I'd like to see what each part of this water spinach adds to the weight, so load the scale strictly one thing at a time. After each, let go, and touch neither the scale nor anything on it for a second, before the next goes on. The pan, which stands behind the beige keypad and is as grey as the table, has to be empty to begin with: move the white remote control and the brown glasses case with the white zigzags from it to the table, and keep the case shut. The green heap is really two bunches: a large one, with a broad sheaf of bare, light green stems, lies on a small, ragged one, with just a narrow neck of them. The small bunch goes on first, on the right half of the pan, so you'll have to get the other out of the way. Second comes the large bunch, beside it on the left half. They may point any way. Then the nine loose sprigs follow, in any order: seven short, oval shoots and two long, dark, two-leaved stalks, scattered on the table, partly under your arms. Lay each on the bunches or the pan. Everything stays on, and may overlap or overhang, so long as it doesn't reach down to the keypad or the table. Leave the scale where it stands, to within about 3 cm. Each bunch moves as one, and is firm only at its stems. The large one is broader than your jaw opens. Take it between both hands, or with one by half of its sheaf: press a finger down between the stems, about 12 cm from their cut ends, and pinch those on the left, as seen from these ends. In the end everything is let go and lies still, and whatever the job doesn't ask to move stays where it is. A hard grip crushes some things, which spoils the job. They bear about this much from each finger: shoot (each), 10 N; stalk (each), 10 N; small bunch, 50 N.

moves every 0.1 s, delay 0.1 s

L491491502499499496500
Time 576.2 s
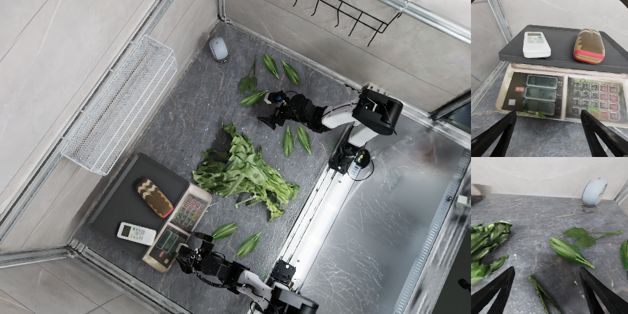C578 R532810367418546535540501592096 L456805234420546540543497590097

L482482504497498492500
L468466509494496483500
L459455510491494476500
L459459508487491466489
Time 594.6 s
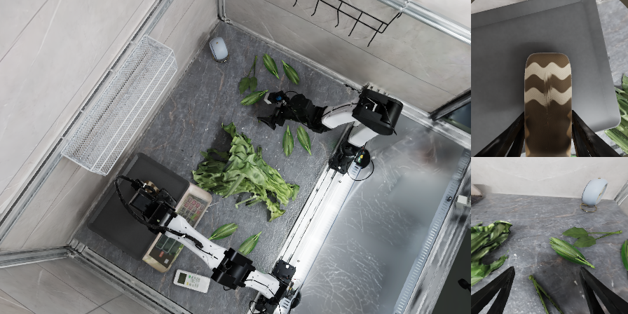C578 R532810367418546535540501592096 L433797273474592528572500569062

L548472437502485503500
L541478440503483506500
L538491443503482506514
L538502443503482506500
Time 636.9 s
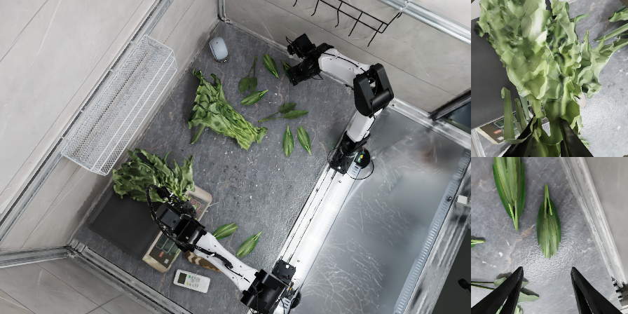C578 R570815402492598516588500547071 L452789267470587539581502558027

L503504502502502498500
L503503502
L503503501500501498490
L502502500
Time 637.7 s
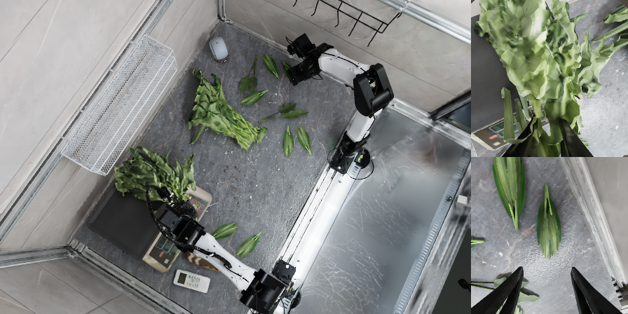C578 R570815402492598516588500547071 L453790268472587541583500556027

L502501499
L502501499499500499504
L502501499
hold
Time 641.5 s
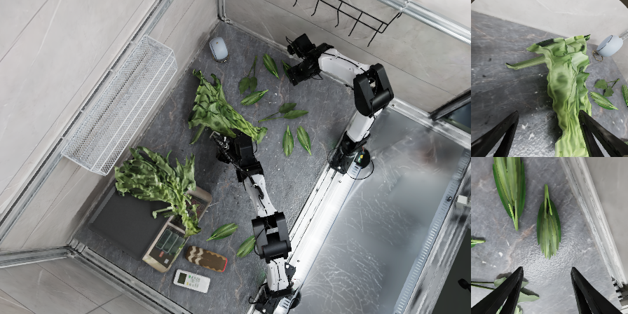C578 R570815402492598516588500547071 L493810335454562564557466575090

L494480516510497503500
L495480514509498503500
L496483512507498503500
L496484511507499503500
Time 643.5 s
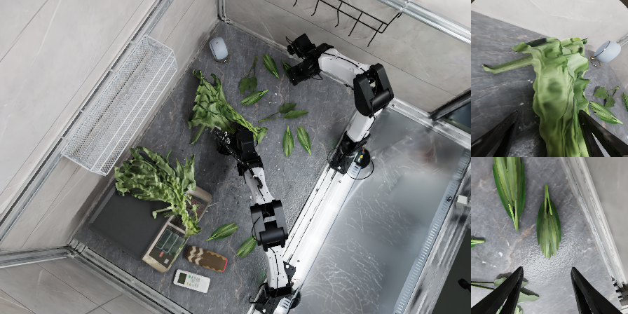C578 R570815402492598516588500547071 L493816345450555567557462573090

L500510509
L500505506502500499500
L500502505
L500502503
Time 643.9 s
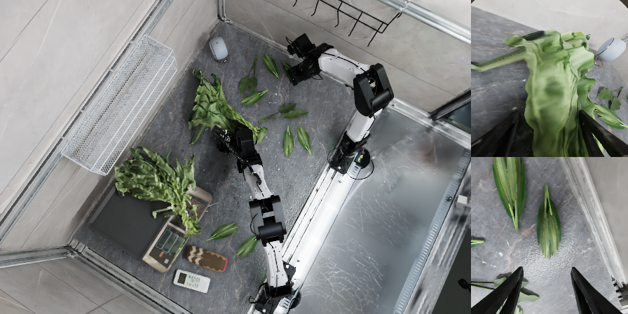C578 R570815402492598516588500547071 L492819348450554568557462573090

L501503502
L501503501
L501502501
L501502501501500499460
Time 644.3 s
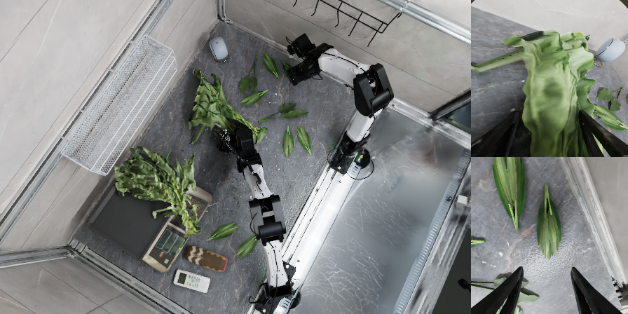C578 R570815402492598516588500547071 L492819348450554568557462573090

L501502501501500499460
L501505499500500499460
L501506498499500499460
L501506498499500499460
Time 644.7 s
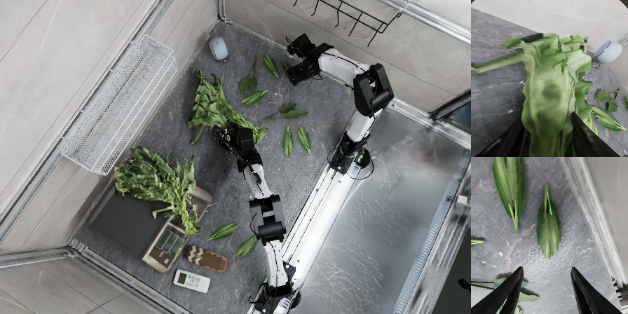C578 R570815402492598516588500547071 L492819349450553569557460572060

L501505498499501499460
L501505498
L501505498
L501505498
L502504499
L502504499
L501504498
L501504498
L501504498
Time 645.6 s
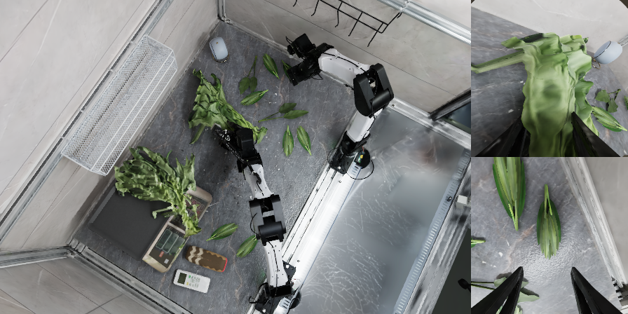C578 R570815402492598516588500547071 L492819349450553569556460572060

L502504499
L501503499
L501503499
L501503499
L502503499
L502503499
L501503499
L501503499
L501503499
L501503499
L501503499
L501503499
L501503499
L500502499
L501502499
L501502499
L501494499
L501486498499500500490
L502473498499499501490
L503459497
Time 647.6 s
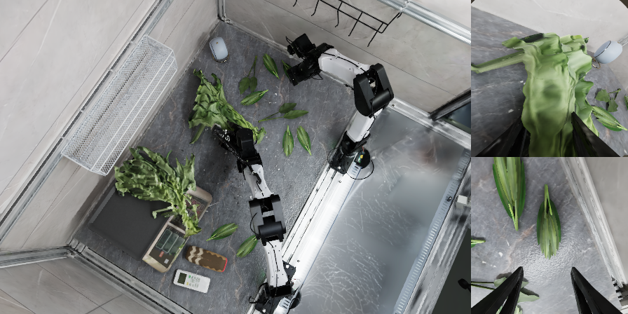C578 R570815402492598516588500547071 L492819349450553569557460572060

L506442493501499502490
L509426492503498503490
L512411490506497504490
L513396490510496506490
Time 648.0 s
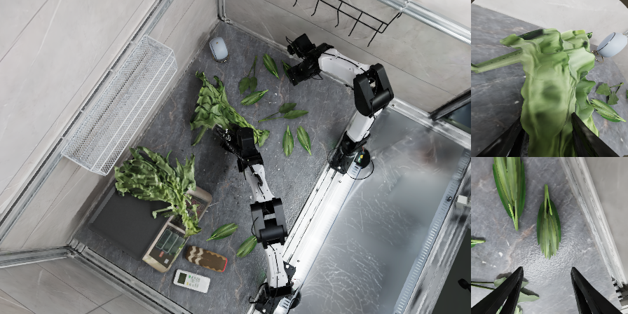C578 R570815402492598516588500547071 L495817345453560565557465574059

L513389489514495507490
L509384489518494508490
L502384491521492508490
L495384494525490509490
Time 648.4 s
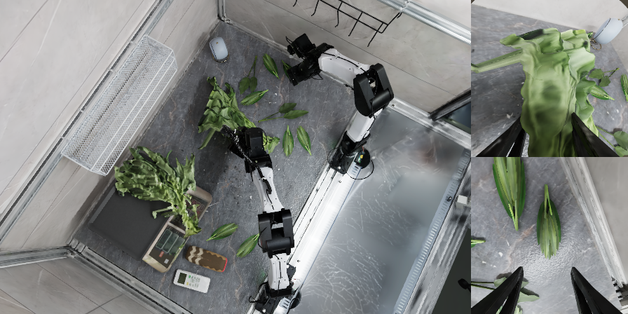C578 R570815402492598516588500547071 L503809339458568560560472575059

L488392501527489509490
L484402506527489509490
L483411511527489509490
L483415512526489509490
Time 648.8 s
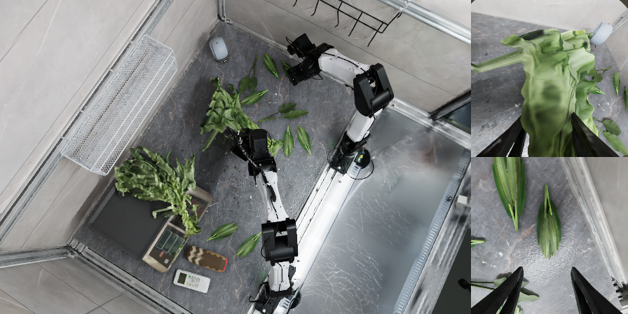C578 R570815402492598516588500547071 L506801334458569559561473574059

L483415513527489509490
L483414513527489509490
L484415514527490508490
L486419515526491507490
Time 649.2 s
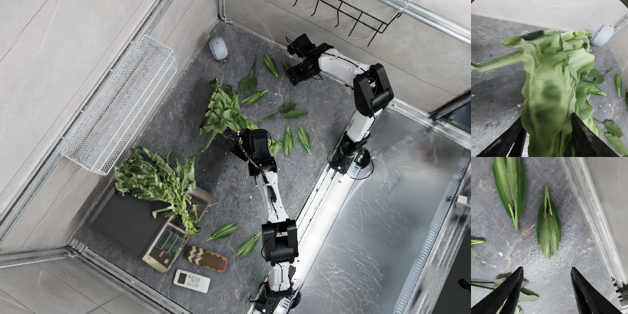C578 R570815402492598516588500547071 L505799334455567559560474576059

L488431515524493506490
L490447516520495505490
L494466514515497504490
L497483511509499502490
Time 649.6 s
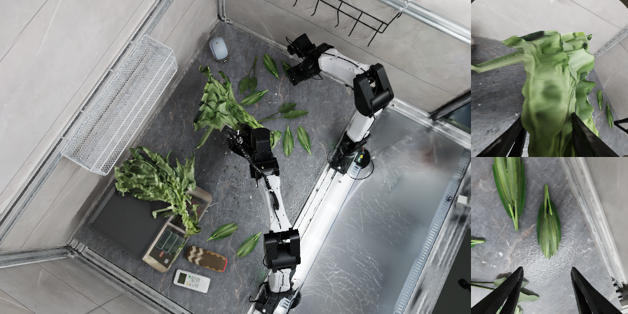C578 R570815402492598516588500547071 L502783335448555565557465575059

L500494508505501501490
L501498506503501500490
L501500505
L501502503
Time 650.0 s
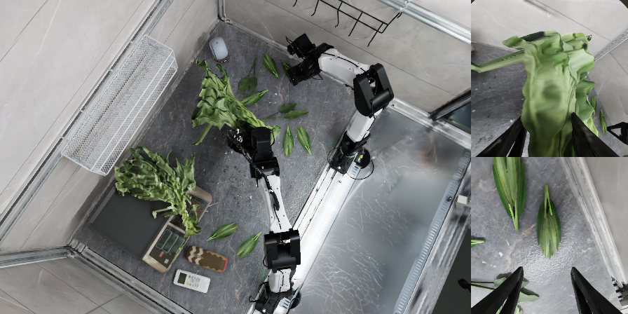C578 R570815402492598516588500547071 L501780337446550568556461573059

L501503502
L501505502
L501505501
L501505501
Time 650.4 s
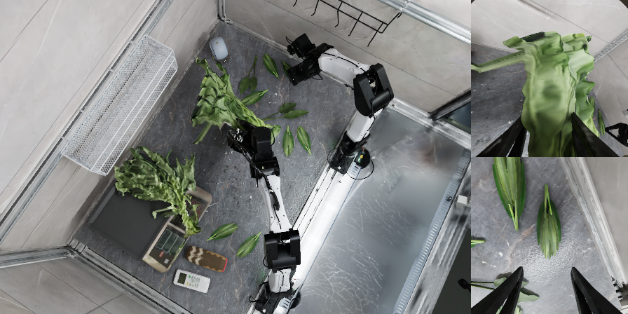C578 R570815402492598516588500547071 L501779337446549568556461573059

L501505501
L501505501
L501505501
L501505501
L501504501
L500504500
L500504500
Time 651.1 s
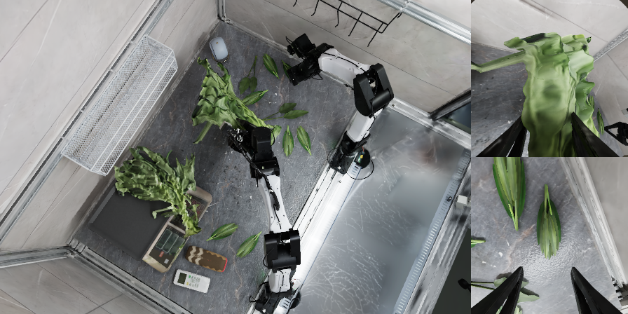C578 R570815402492598516588500547070 L501779338447549569557460572059

L500504500
L501498493
L503492486
L502485473
L501478459
L496469442
L490461433501499501490
L482463426
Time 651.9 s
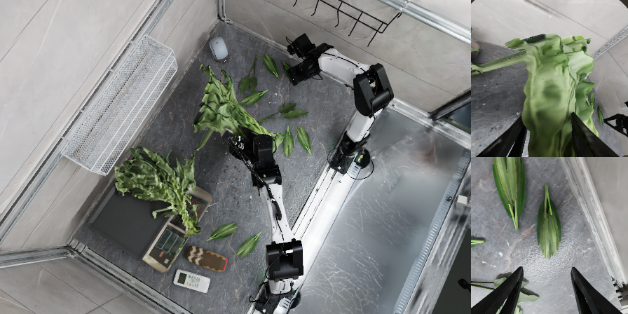C578 R570815402492598516588500547070 L503776328448551569557461572059

L473471422500497502490
L470483421497497501490
L471492422495499501490
L472499424494501500490
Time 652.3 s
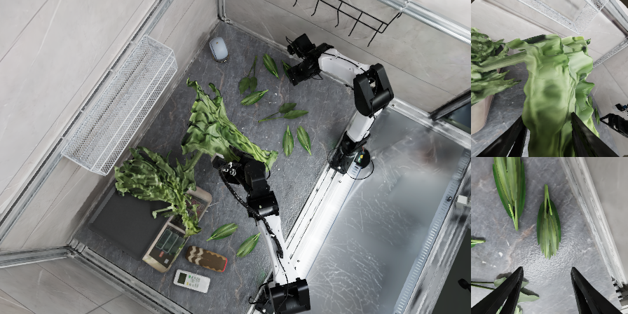C578 R570815402492598516588500547070 L494763306444547569554458572059

L473502426494502500490
L473504429495502499490
L474505432495503499490
L475508434495505499490
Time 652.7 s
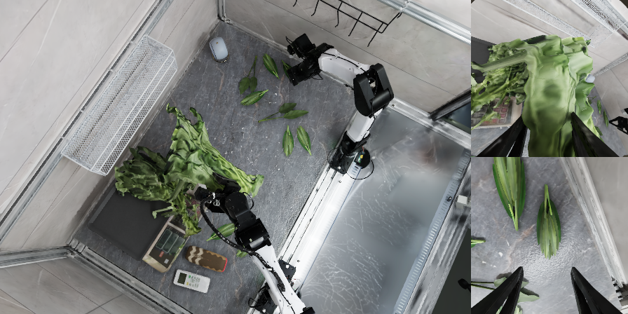C578 R570815402492598516588500547070 L481760283441547566551459576059

L475510437495506498490
L475512440496507498490
L475514443496508498490
L475515447497509498490
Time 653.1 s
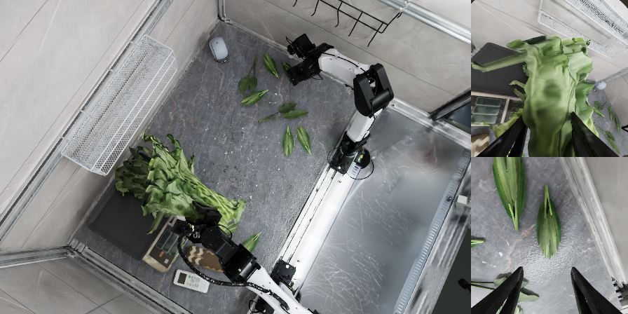C578 R570815402492598516588500547070 L468758263437547562547460579059

L476516451498510497490
L473516456499511497490
L468517461500512497490
L463516466501512498490
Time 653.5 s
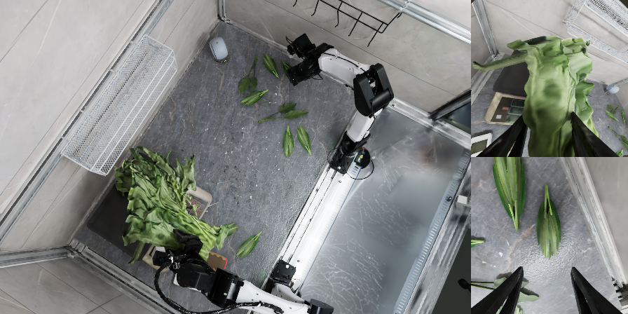C578 R570815402492598516588500547070 L451762239435550558543462582059

L461511470502512499490
L461511478503512501490
L461512485503512501490
L465518495504511501490
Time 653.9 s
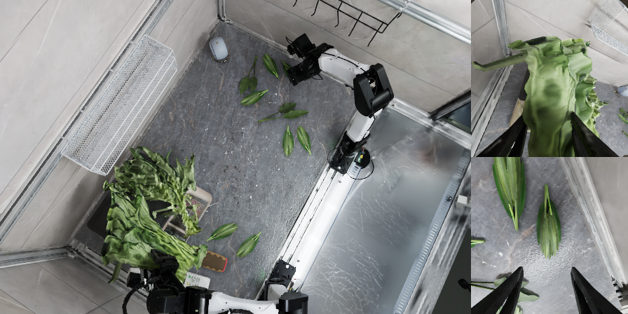C578 R570815402492598516588500547070 L434768225437553557542462582059

L467521503504511501490
L476525510505510502490
L483526513505509502490
L494526512505508502490
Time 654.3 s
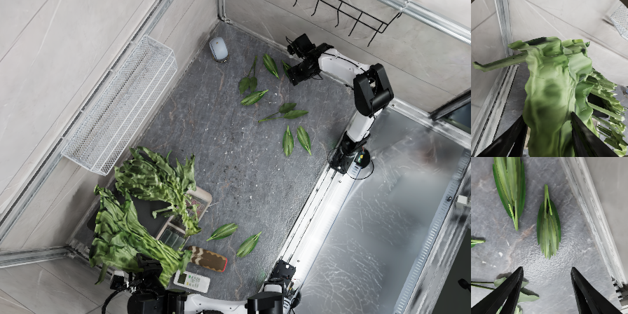C578 R570815402492598516588500547070 L421777223438554558544463582059

L502526512505508502490
L508528510505508500490
L512531509505508498490
L512529509505508497490
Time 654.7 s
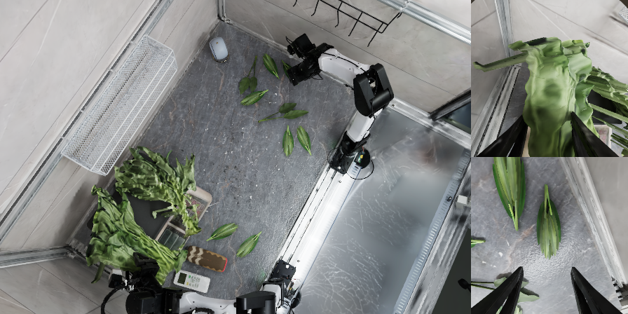C578 R570815402492598516588500547070 L417782223436551558546464582059

L513525510505507497490
L513518510505507498490
L514513509505507498490
L514511509505507497490
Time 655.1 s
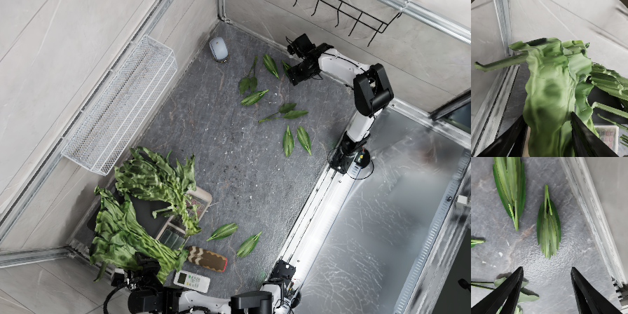C578 R570815402492598516588500547070 L417788223436551558546465581059

L514511509505507496490
L515512509505507495490
L515513509505507495490
L514511509504507495490
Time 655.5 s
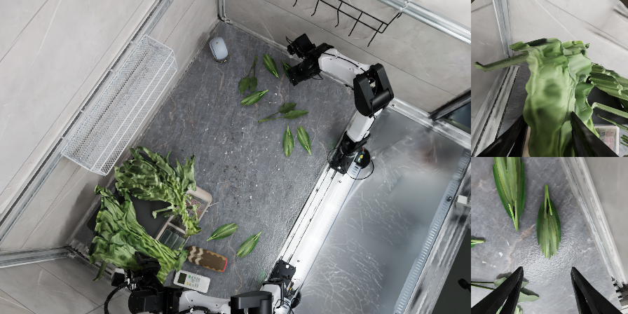C578 R570815402492598516588500547070 L417788224437550559547464580059

L511508508504506496490
L508505505502504497490
L506505503501503497490
L505505502501502498490
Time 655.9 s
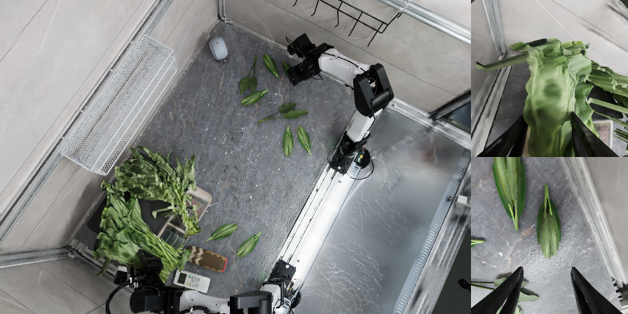C578 R570815402492598516588500547070 L419789225440549563550462577058

L505505502
L504505501
L503504500
L503504500
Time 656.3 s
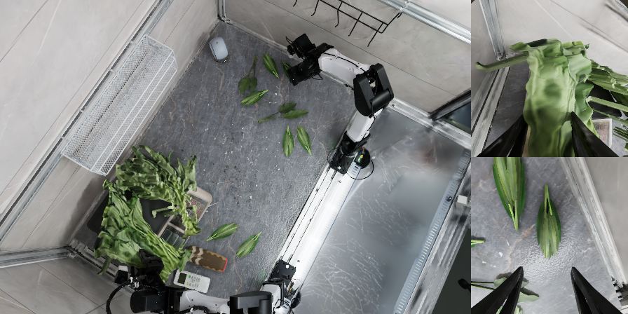C578 R570815402492598516588500547070 L420789226441548564551461576058

L503504500
L502504500
L502504500
L502503500
L502503500
L502503499
L502503500
L502503499
L501503499
L501502499
L501502499500499498526
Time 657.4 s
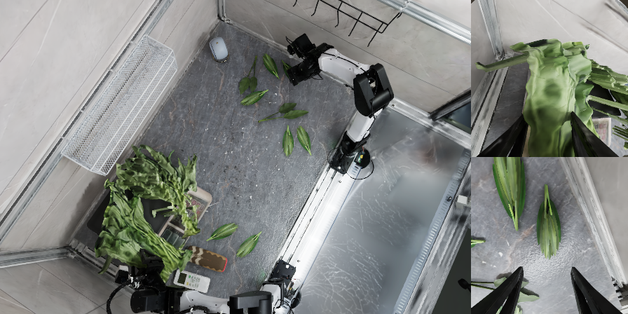C578 R570815402492598516588500547070 L420790226441548565552461576058

L501502499500499498526
L501502500500499498522
L498502497
L497502496497497501500
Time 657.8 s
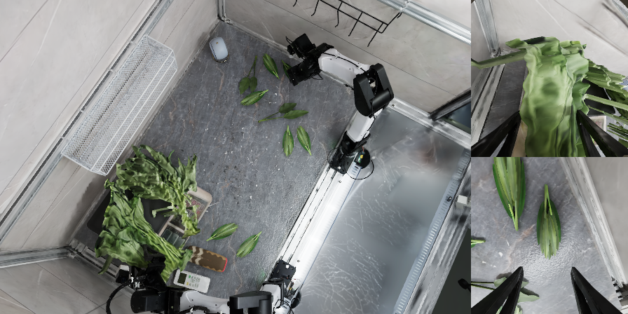C578 R570815402492598516588500547070 L422790227444548567552458574083

L496501496497497501500
L499489488497497501500
L503478480497498501500
L507464473497497500500
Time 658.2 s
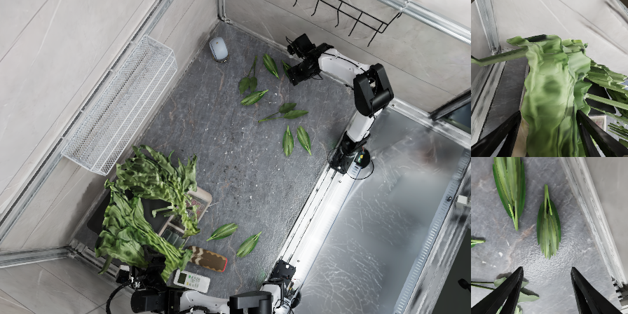C578 R570815402492598516588500547070 L422791226444550566550457575083

L508449469497497501500
L519443480496497501500
L531449492496498498500
L551464508494495491500
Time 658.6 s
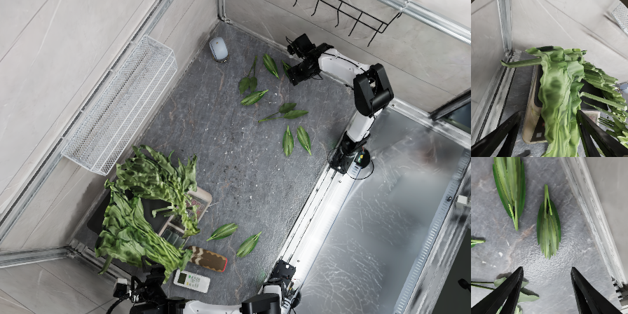C578 R570815402492598516588500547070 L425780218442553562545458578083

L562475517491492487500
L573488528489487482495
L581504531487483478495
L580522528485477474494
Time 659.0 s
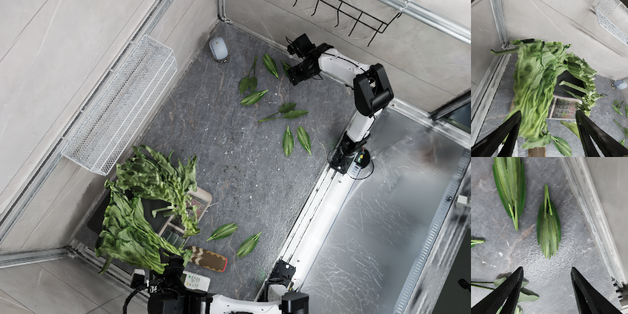C578 R570815402492598516588500547070 L445768227445562556539460583080

L577532523483472473500
L572542517481468475495
L568547512480464477500
L562554506479462482500
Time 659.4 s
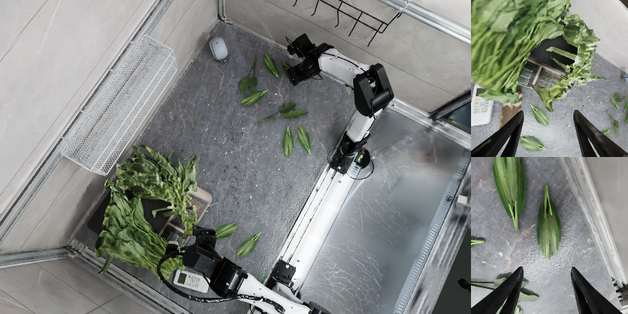C578 R570815402492598516588500547070 L472776243456581539518466592074

L557556503478461485500
L548564499478463489500
L542566498479465492500
L532560494483469497500
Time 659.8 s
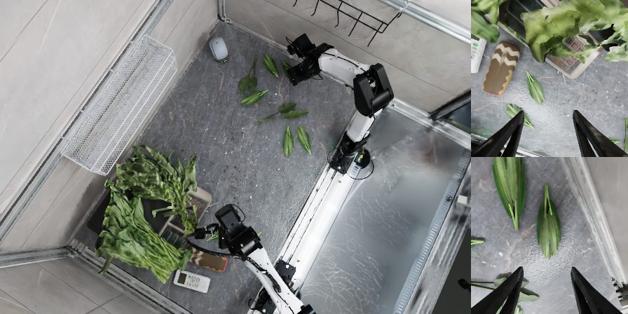C578 R570815402492598516588500547070 L493794251467594511490485598073

L525553494486474500500
L516542493490479502500
L511536495492484503500
L504522494495489504500
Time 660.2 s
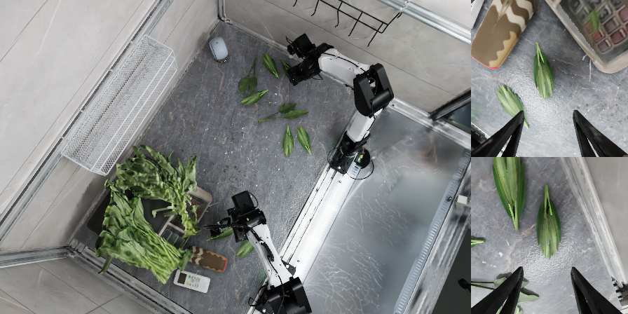C578 R570815402492598516588500547070 L504811252472596492469499595073

L499511493495493504500
L496504491496496504500
L496502490494498504500
L497502489494499503500
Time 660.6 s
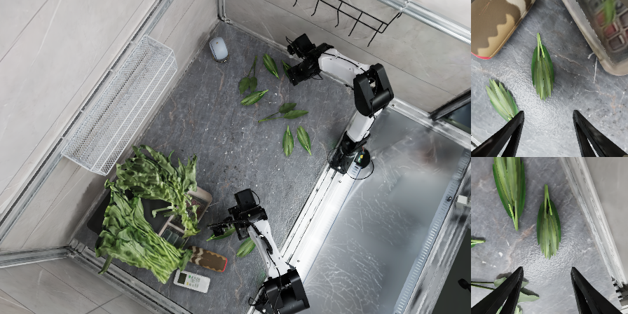C578 R570815402492598516588500547070 L505814253472596492463497593073

L497502488493499503500
L499503489493499502500
L500503490494500501500
L501502493496500500500
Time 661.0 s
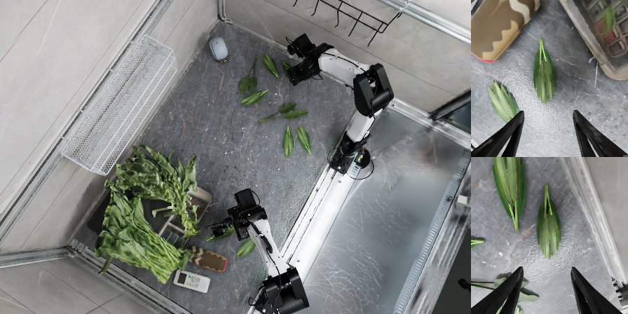C578 R570815402492598516588500547070 L504815252470595489462499592073

L501500496
L501500498
hold
hold
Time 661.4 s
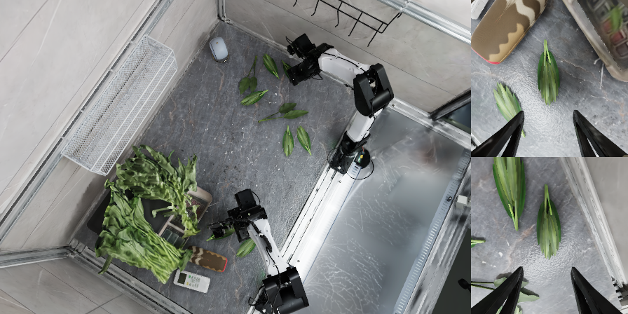C578 R570815402492598516588500547070 L504815250469594486462501592073

hold
R497508507 L493507498
R495516514 L485515495
R494526517 L483524495
R493530519 L481529497
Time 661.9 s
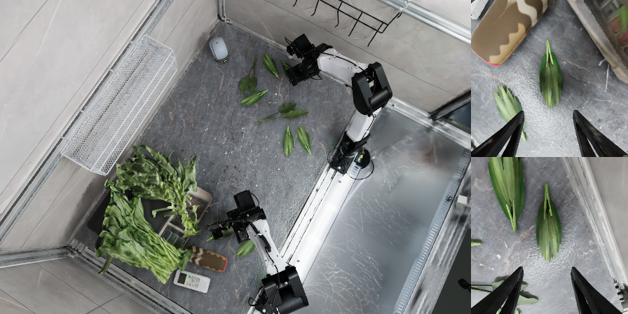C578 R570818402492599515588500547070 L503818248470594484461503592073

R493522516 L487524504503501501500
R494515513503500502500 L489518508504501501500
R496510509502500502500 L491510510505501502500
R498509506 L493507508504500501500
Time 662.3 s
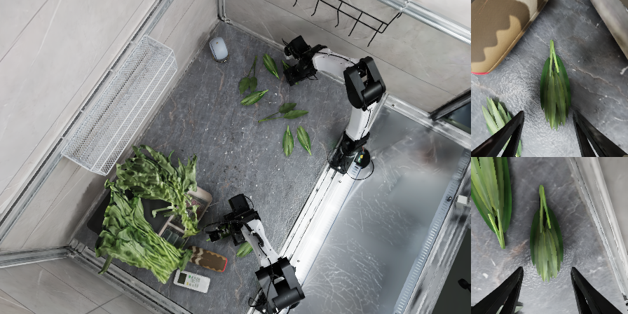C578 R568824406492598516589500546070 L500825246471594483461505592073

R500510503 L494505506503500501500
R501509501 L495504505
R501508500 L495502504
R501507499 L495501503
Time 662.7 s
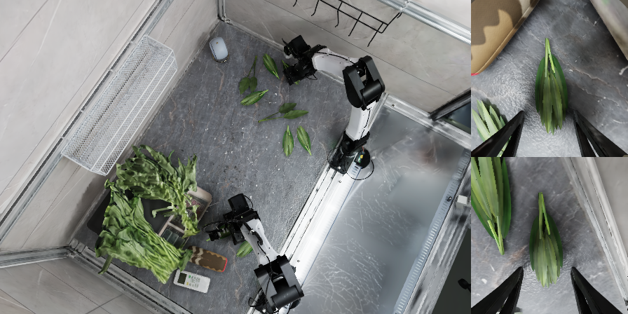C578 R568825407491598517589500546070 L500826247470594484461503592073

R501508499 L496501503
R501508498 L496501502
R501508498 L497501502
R502506498 L498501501
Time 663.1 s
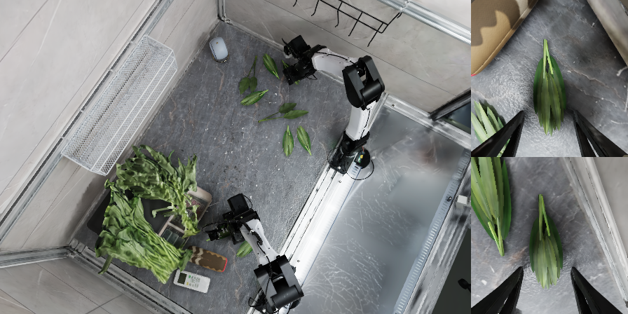C578 R568826407491598517589500546070 L499827248470594485461502592073

R501504498
hold
hold
hold
